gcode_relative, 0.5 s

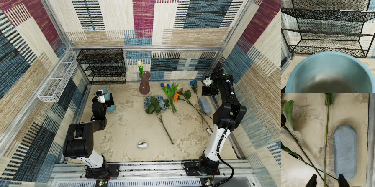R 467 -432 141, 26 -2 -96, -9 -100 0, 30. L 458 329 175, 99 6 -8, 6 -100 1, 90. Camera -85 59 870, 62 0 -78, -2 -100 -2

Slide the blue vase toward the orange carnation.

T1 G91 G1 X0.0 Y0.0 Z0.0 A0.0 B0.0 C0.0 S29.5
T2 G91 G1 X0.0 Y-0.4 Z0.2 A0.2 B-0.3 C-0.3 S50.0
